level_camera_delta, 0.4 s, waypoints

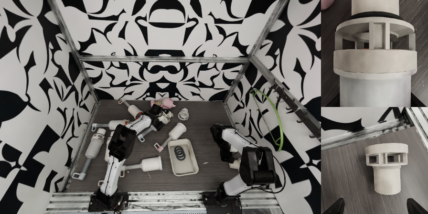R 463 811 319, 62 76 -19, -28 -2 -96, 79. L 17 860 578, 29 86 42, 66 15 -74, 72. Camera 900, 3 76 65, 100 -4 0

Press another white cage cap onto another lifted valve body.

R504498479489500499501 L499503498498499500486
